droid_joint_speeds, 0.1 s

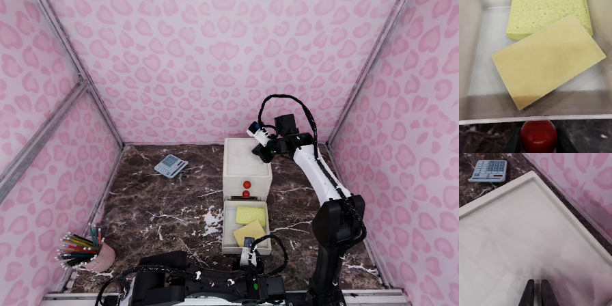R joints 13 113 112 -49 -25 -32, 492 -125 238, 46 55 -70, 79 -61 4, 8. L joints -87 117 76 -41 -47 -79, 146 -79 46, 73 -4 -68, -7 -100 -2, 31. Camera -78 -12 896, 65 -1 -76, -1 -100 0

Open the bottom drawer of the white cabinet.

[0.00, 0.01, 0.01, 0.00, 0.00, 0.00, 0.92, -0.05, -0.02, 0.00, -0.05, 0.06, -0.07, 0.73]
